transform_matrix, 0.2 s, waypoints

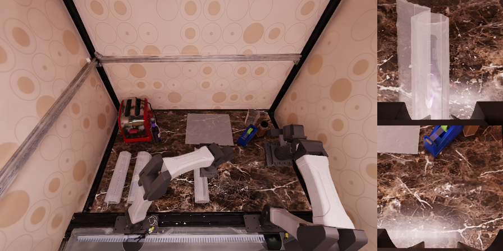R 200 -322 200, 41 0 -91, 0 -100 0, 50. L 194 -30 80, 27 9 -96, 2 -100 -8, 30. Camera -125 62 876, 64 -1 -77, -1 -100 0
right matrix: 0.912 0.003 0.410 0.200 0.004 -1.000 -0.001 -0.322 0.410 0.002 -0.912 0.200; gripper: 0.050
left matrix: 0.962 0.017 0.273 0.194 -0.007 -0.996 0.086 -0.030 0.274 -0.085 -0.958 0.080; gripper: 0.030

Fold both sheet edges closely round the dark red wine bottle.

right matrix: 0.912 0.003 0.411 0.199 0.004 -1.000 -0.001 -0.322 0.411 0.002 -0.912 0.200
left matrix: 0.968 0.014 0.249 0.188 -0.006 -0.997 0.083 -0.033 0.249 -0.082 -0.965 0.078
